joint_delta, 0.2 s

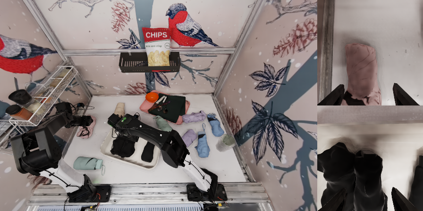R joints 60 137 129 -70 12 74, 292 115 92, 27 5 -96, -28 -95 -13, 65. L joints 25 103 70 -27 14 23, 410 451 85, 52 0 -86, -2 -100 -1, 71. Camera -53 -56 797, 64 0 -77, -1 -100 -1

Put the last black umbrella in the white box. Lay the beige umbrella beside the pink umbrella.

R464314262525434294501 L420497594371449426506
